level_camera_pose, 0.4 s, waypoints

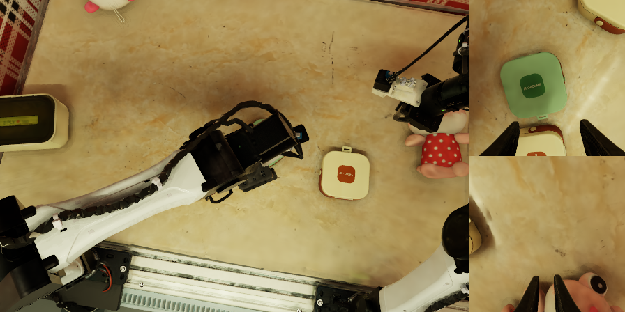R 367 671 219, -16 99 6, 44 1 90, 14. L 44 643 117, 28 94 20, 39 8 -92, 61. Camera 750, 0 98 18, 100 0 0
R592668305484599506544501590014 L511661279528594520539508408061

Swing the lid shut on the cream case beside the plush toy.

done
